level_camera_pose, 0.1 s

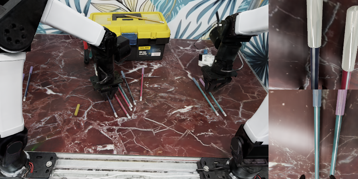R 298 477 490, 0 100 -1, 97 0 23, 26. L -84 520 482, -1 100 -2, 91 1 41, 18. Camera 534, 2 70 71, 100 -3 0
R575619373500600499597500523026 L479630370499600498591501541018

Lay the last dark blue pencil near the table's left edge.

R575618373500600500598500522026 L479625370500600499591500541000
